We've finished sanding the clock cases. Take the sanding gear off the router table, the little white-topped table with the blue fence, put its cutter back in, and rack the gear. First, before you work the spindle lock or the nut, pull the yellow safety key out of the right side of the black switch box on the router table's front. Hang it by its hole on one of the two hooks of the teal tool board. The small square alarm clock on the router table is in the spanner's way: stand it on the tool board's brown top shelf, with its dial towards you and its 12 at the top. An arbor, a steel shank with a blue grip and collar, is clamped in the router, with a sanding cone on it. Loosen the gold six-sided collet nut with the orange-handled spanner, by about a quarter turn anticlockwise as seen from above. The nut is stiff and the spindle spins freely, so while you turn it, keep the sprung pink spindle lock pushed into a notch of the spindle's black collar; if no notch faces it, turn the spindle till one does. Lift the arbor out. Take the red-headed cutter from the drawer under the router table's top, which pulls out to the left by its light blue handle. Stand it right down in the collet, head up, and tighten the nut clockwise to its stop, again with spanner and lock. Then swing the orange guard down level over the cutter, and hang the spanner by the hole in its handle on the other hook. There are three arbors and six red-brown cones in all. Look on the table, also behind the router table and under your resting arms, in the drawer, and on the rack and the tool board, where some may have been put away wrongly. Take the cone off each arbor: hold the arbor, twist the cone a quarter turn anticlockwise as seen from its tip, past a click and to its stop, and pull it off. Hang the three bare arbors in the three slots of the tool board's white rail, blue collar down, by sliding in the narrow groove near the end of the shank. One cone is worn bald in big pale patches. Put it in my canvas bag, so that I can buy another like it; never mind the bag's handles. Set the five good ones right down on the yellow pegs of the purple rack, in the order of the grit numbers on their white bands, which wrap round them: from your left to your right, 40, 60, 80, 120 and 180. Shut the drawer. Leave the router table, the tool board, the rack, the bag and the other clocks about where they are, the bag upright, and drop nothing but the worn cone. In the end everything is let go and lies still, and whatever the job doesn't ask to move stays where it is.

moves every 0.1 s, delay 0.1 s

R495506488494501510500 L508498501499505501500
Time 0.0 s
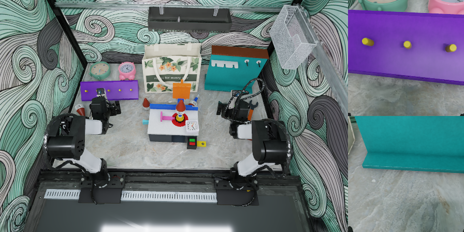C560 R575713397500543590600501499096 L414717397483551584598504517096

R490512475487501520500 L517496501498510501500
R483503465483504533491 L526497499495516502500
R477493461481506542491 L535495499494520502500
R473492455477509548484 L545492499493526502487
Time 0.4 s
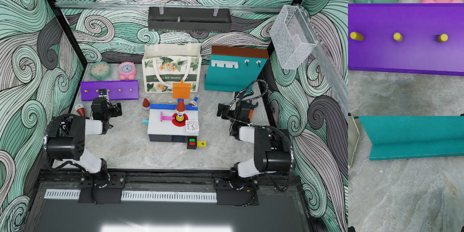C560 R573713391494550586598519495090 L417719396489555583599506510096

R471495450473510550489 L551491498492531502487
R471497446468513551483 L556497494490534502483
R469496442465515552489 L559502490488536501490
R468494438461519552482 L558502489488536501488
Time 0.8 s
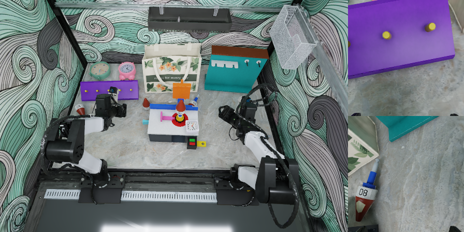C560 R566708378478561576579557478069 L431718396511562578598507481076

R468491435458521552487 L555499489489534500493
R468489434455524551486 L548500490491530499500
R469487433452525550492 L542501490491527499500
R470490437449526546500 L535502492493522499500
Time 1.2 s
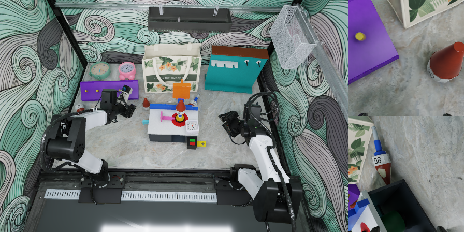C560 R559703362460570559539571442048 L446717394533568565588503452067

R471491440448526542500 L529501495494519500500
R474495451452523535500 L522501497496514499500
R478498460456521529500 L516500500497510499500
R484499472466515520500 L511499500499507499500
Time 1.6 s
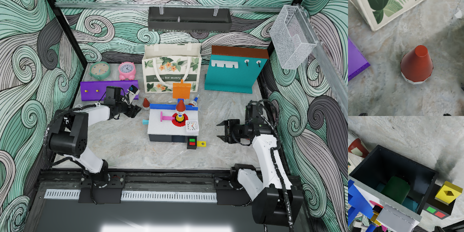C560 R553701348445575537499544410046 L452719394542572555579500439067

R488499482475511514500 L509497500499505499500
R492497489485506509500 L509496500500504499500
R494495492492503506500 L508495501500504499500
R495493494496501504500 L508495501500503499500
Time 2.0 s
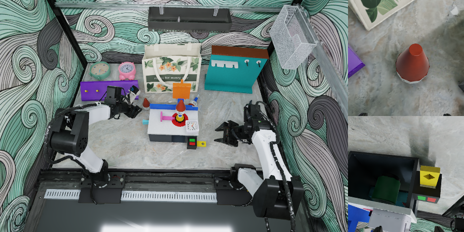C560 R551703344440576526484520403046 L453719393543573554578500437067

R496493495497501503500 L507495502500503499500
R496493495497500503500 L506496501
R496493495498500503500 L504499500
R497494496 L502501499
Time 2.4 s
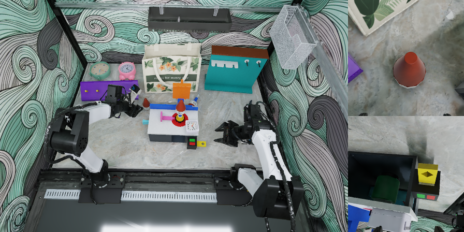C560 R550702343439575525483518403046 L455718394545572553577500436067

R498497497
R499498498
hold
hold
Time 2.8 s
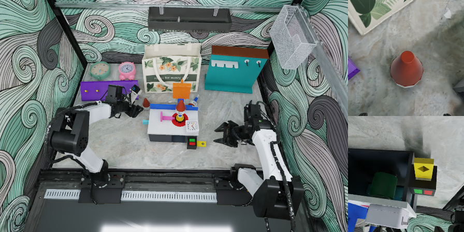C560 R549701342437574524483516403046 L455718394545572552576499435067

hold
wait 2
R499515502497499494500 L499505502494498506500
R497531503493497488500 L499511503487496513500
R490546503489494484500 L504514509481496519500
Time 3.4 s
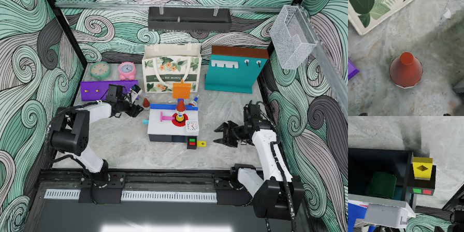C560 R549702342438575522485516402046 L456718395545574550576499435067

R486557502486494482500 L506517511477496522500
R486555502488497485500 L506522509480496519500
R488547504493499489500 L503526505483496516500
R492535505499502493500 L497529497487497511500
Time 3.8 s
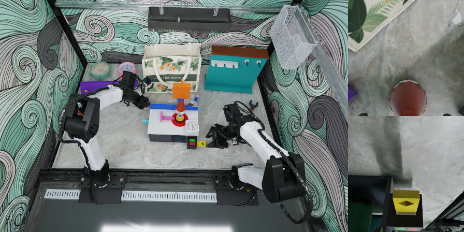C560 R542716341447585504498503400046 L463720403533586538575501433067

R493530504500503495500 L496527497491497507500
R495527501500502496500 L494518497495497504500
R496526498499502496500 L495510498498497503500
R497516498498502498500 L495504499499497503500
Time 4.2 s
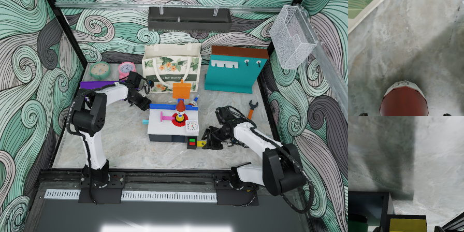C560 R538723341450586503498502400046 L464726403529591530574499433067

R497507499498502500500 L495503499499497503500
R500504500 L495503499499497502500
R500504499 L494503500499497502500
R500504499 L495503499499498502500
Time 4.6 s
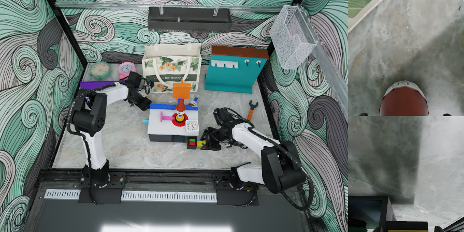C560 R537724341449586503496502400046 L464727403528591531575499434067

R501504499 L496503499
R501504499 L497502499
R501505499 L498502499
R501504499 L499502499
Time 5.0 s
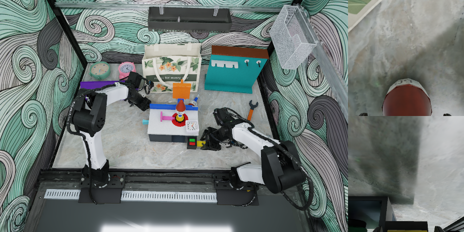C560 R537724341449586503496501400046 L463727403526592531576500435067

R501503499
R501503498
R501503498
R501503498
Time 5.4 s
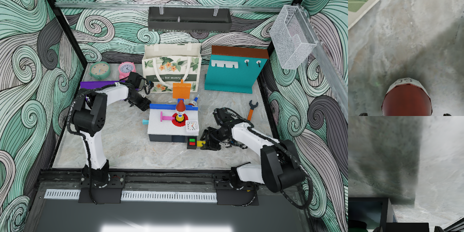C560 R537725342449586503496501400046 L463727403526592530576500435067

R501503498
R501503497
R501502497
R501501498
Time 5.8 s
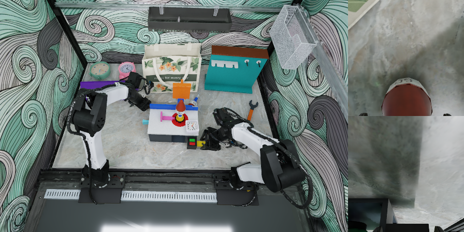C560 R537725341449586503496501400046 L463727403526592530576500435067

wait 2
L501502501
L502505503
L502506504501500500500
L503506505
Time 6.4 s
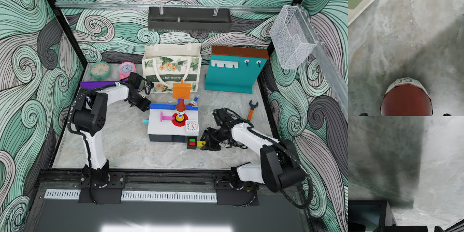C560 R537725341450586503496501400046 L462729402526592529576500435067

L504504507503500499500
L504503507503500499500
L505505506
L505506506
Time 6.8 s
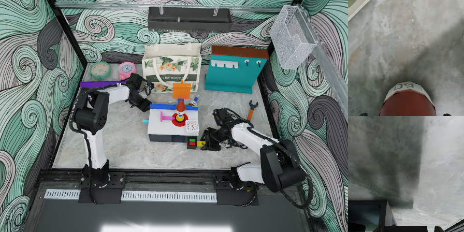C560 R537725341450586502496500400046 L463731403526592529576500435067

L505506506
L505506505
L506505505
L506504505
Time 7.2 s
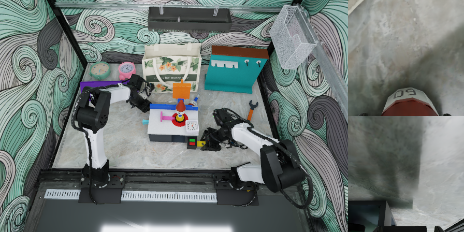C560 R537725341450586502496500400046 L463733404526592529576499435067

L505502504
L505501503
L504499502
L504499502
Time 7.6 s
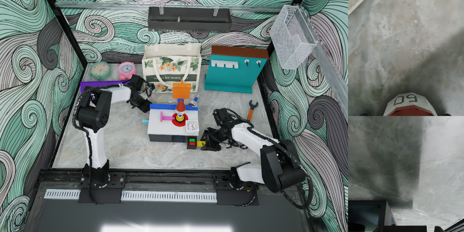C560 R537725341450586502496500400046 L463734404526592529576499435067

L504499502
L504499502
L503500501
hold
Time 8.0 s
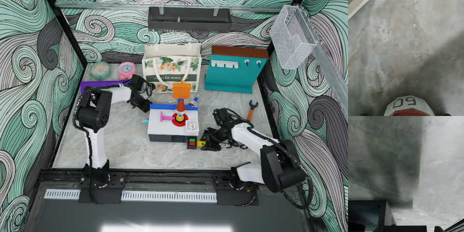C560 R537725341450586502496500400046 L464734405526592530576500435067

hold
hold
L499501498
L499501498
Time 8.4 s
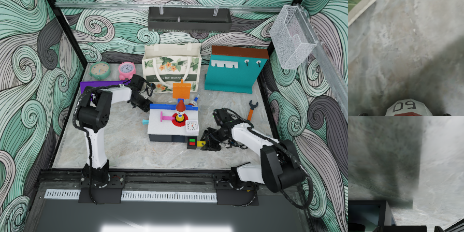C560 R537725341450586502496500400046 L464734405526591531576501435067

hold
hold
hold
R500500500500500500460 L500500500499500500460
R500500500500500500460 L500500500499500500460
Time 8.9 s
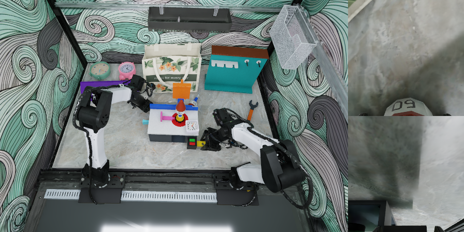C560 R537725341450586502496500400036 L464734405526591531576500435057

R500500500500500500474 L500500500499500500460
R500500500500500500474 L500500500499500500460
R500500500500500500474 L500500500499500500460
L500500500499500500460
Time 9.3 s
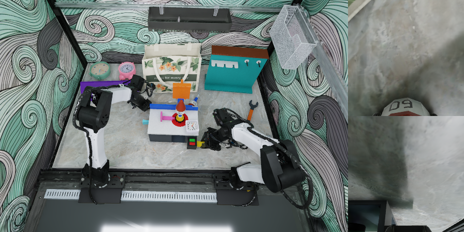C560 R537725341450586503496500400027 L464734405526591531576500435045

hold
hold
hold
hold
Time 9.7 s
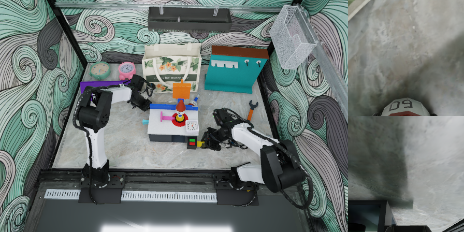C560 R537725341450586503496500400027 L464734405526592530576500435045

hold
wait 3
R508502496500498500490 L499486497
R516503491500497500490 L498473494
R521504489499496500490 L499464494
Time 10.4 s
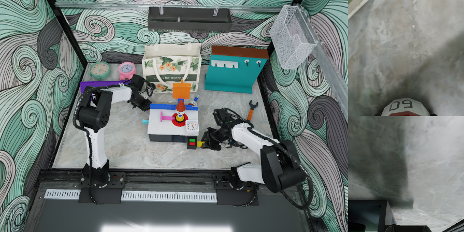C560 R538725341450587503496501400027 L464734404526592529576500435045

R522504487498496500490 L501455497502501498490
R522496493500495500490 L501453498505506493490
R524488498502495499490 L500456495506511489490
R528483508513488492490 L500455489508517486490
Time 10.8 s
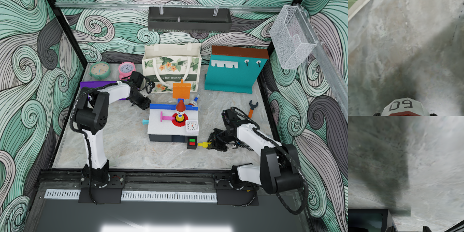C560 R546726340451587503496501400027 L464727402527592526575497433045

R530480518524481485490 L498454487510520485490
R533478531536472477490 L500447481514524483490
R537475541542468471490 L503440477517527482490
R539472550543465465490 L505437472521529481490
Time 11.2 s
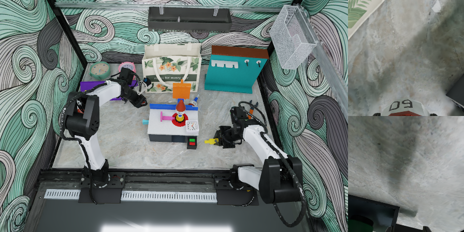C560 R554720344460590516514524404027 L462716399543586527563493423045

R540468556544464460490 L507436470524530481490
R541465561541464456490 L510441465526531482490
R542462563539465452490 L512443462527532483490
R543459567536466448490 L514444459531532483490
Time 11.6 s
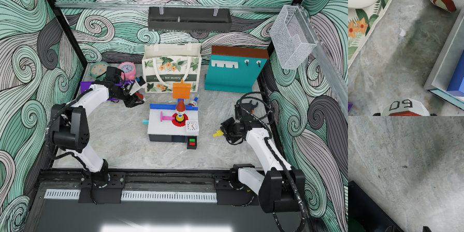C560 R563713357480589541556545430027 L462700392563572530542501409045

R544456568533468445490 L515443457534533483490
R545453570529471441490 L516444455537532483490
R546448571527474439490 L516443455539532483490
R547443571523478436490 L516445453540532482490
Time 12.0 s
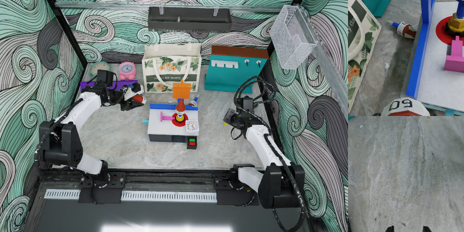C560 R574707372503579561591523466026 L466686380580554527517522404045

R548439570520481434490 L515446452541531482490
R548436570516486432490 L515449450541530482490
R548435568513490432490 L514452449541529483490
R544438566509494434490 L512456454538526484490
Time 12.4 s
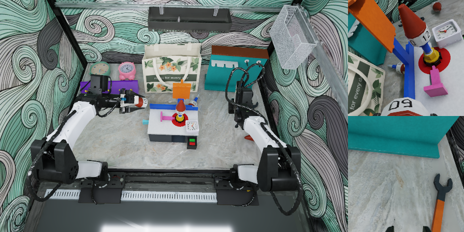C560 R585698390529560575594468489026 L470673368592534519497553415045

R541440563506498438490 L510461460534523486490
R533448556505500447490 L508468467528519488490
R527454549504502455490 L506473471524516490490
R519464537504502468490 L505478478519512492490
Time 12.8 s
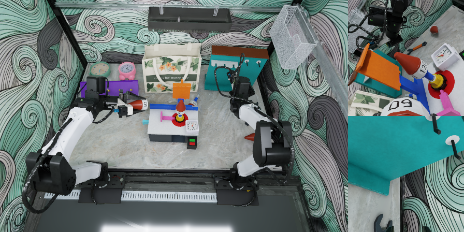C560 R594690408550538578563422498026 L473664359597521509490575435045

R513472529504502477490 L504481482516509493490
R509475519506502487490 L503485486512507495490
R507478513507502492490 L501488488510505496490
R506480509508502496490 L501491489508505497490
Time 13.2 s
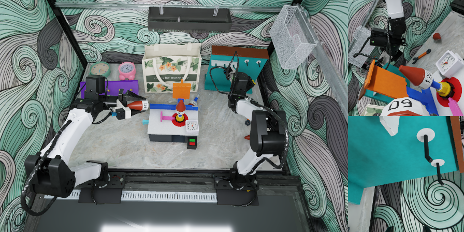C560 R597687415556528578545410501026 L474661357598517505489581443045

R505482508508502498490 L501491489506504497490
R505484508508502499490 L501491490506504497490
R505484508507502499490 L501491490505504497490
R504486507507502499490 L501492491505503497490
